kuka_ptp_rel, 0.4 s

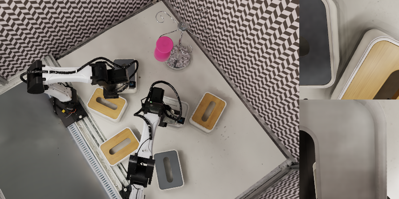R joints 45 119 102 -66 21 95, 346 -47 105, 32 -19 -93, -76 -63 -13, 50. L joints -26 75 60 -66 0 7, 215 200 123, 11 -6 -99, -55 -84 -1, 68. Camera 139 -219 1380, 15 22 -96, 83 -56 0

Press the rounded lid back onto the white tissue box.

R: PTP_REL {A1 0.00, A2 9.17, A3 14.77, A4 -11.40, A5 0.02, A6 0.15}
R: GRIP(47.1)
L: GRIP(67.7)
